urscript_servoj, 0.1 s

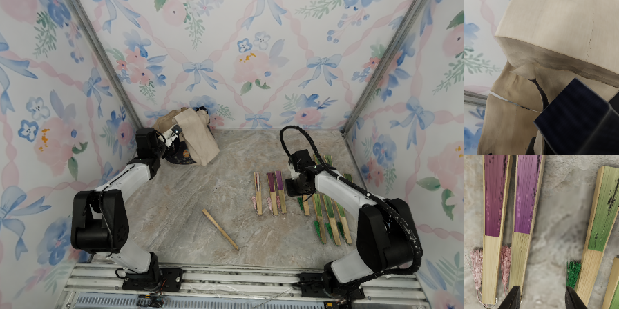R joints 16 91 59 -41 2 7, 325 -217 84, 30 5 -95, 16 -99 0, 37. L joints 3 94 61 11 -2 53, 500 328 215, 92 6 -39, -27 -62 -74, 6. Camera -94 2 850, 62 4 -78, 3 -100 -3
servoj([0.2825, 1.5872, 1.0353, -0.7123, 0.0379, 0.1221]) # right
rq_move(153) # right
servoj([0.0454, 1.6431, 1.0663, 0.1877, -0.0364, 0.9228]) # left
rq_move(237) # left

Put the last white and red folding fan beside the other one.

servoj([0.5508, 1.5068, 1.0573, -0.8158, 0.0825, 0.2511]) # right
rq_move(154) # right
rq_move(255) # left
